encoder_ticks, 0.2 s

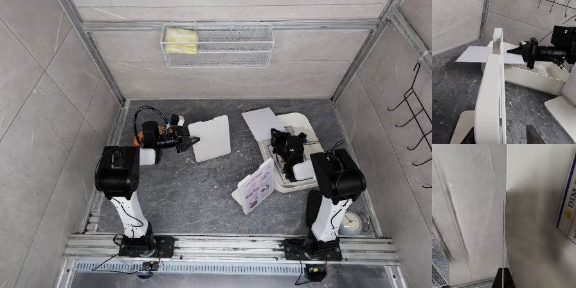R joints 11 112 38 61 -3 90, 474 -202 103, 94 24 -23, -22 -5 -97, 0. L joints -1 112 50 44 73 1, 411 139 154, 28 -96 -9, -91 -29 29, 43. Camera -104 28 932, 52 3 -85, 2 -100 -2
2175,3324,2482,2740,2013,3070,0,2042,3325,2621,2544,2875,2059,43

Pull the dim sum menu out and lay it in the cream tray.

2175,3365,2487,2794,2013,3072,0,2042,3325,2621,2543,2874,2059,44
